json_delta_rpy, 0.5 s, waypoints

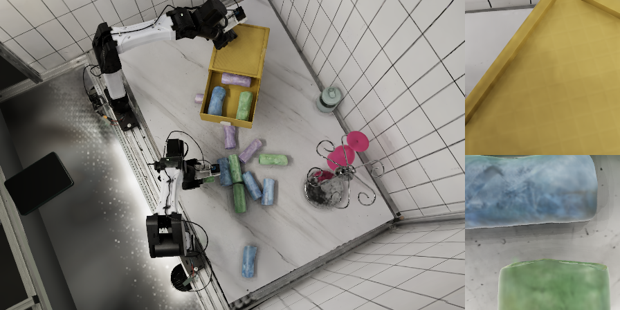R 164 -110 70, 39 -17 -90, -35 -94 3, 32. L 486 264 236, 69 -6 -73, -8 -100 0, 0. Camera 163 -364 1391, 10 20 -97, 89 -45 0

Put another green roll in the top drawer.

{"right": {"position": {"x": 77.8, "y": 57.2, "z": 141.8}, "rotation": {"roll": 5.9, "pitch": -1.8, "yaw": 29.4}, "grip": 0.16}, "left": {"position": {"x": -3.7, "y": 0.9, "z": -8.7}, "rotation": {"roll": 0.4, "pitch": 2.0, "yaw": 0.0}}}
